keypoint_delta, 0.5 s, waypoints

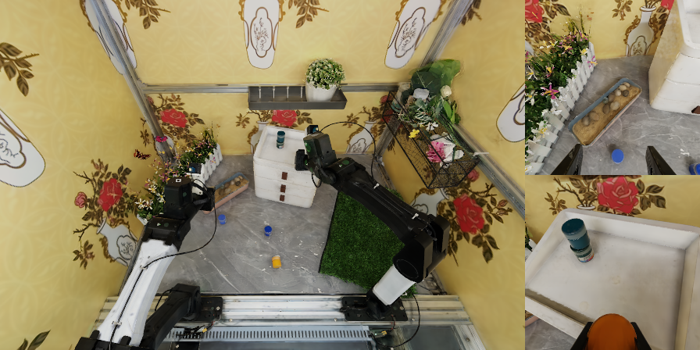R 140 567 570, -16 53 83, 99 11 11, 32. L -200 595 445, 13 48 87, 99 0 -14, 51. Camera 875, -1 76 65, 100 1 0

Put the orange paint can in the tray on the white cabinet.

R504509562528481516465468512 L500501499505498500496497502
